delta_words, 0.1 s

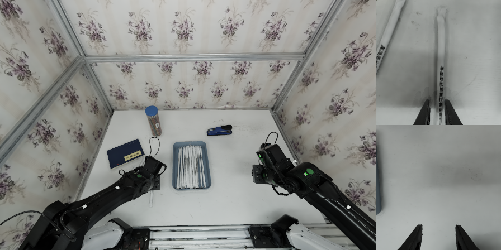R 292 623 268, 3 89 46, 100 0 -7, 40. L -177 757 282, -6 92 38, 100 3 8, 17. Camera 789, 0 76 65, 100 0 0

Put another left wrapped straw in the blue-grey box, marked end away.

R right 0 tipaway 0 open 1 L right 5 up 3 away 3 tipaway 1 cw 1 tipright 1 close 1
